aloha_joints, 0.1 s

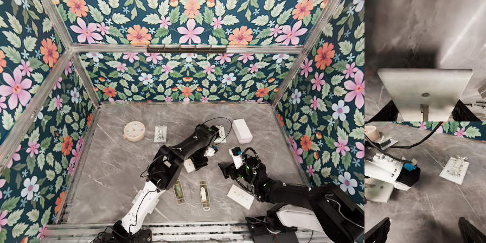R joints 24 70 8 33 -1 1, 281 -173 79, 79 37 -48, 42 -91 -1, 91. L joints -48 142 123 -80 -2 23, 305 -12 33, -6 17 -98, -94 -33 0, 66. Camera -108 106 923, 61 -8 -79, -11 -99 2
[-0.846, 2.483, 2.152, -1.402, -0.042, 0.400, 0.72, 0.427, 1.225, 0.147, 0.577, -0.016, 0.014, 0.99]

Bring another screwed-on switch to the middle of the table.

[-0.864, 2.498, 2.159, -1.384, -0.043, 0.454, 0.28, 0.427, 1.225, 0.147, 0.577, -0.016, 0.014, 1.00]
